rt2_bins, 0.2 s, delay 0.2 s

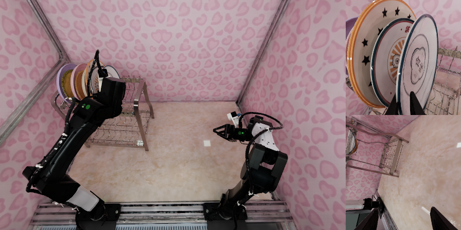R 332 -294 203, 38 84 -39, 25 -51 -82, 69. L 387 237 436, 81 49 -33, 45 -87 -20, 16. Camera -122 -60 890, 64 0 -77, -1 -100 -1

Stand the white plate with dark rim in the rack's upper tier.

0 128 128 128 128 128 128 66 108 121 136 124 124 129 211
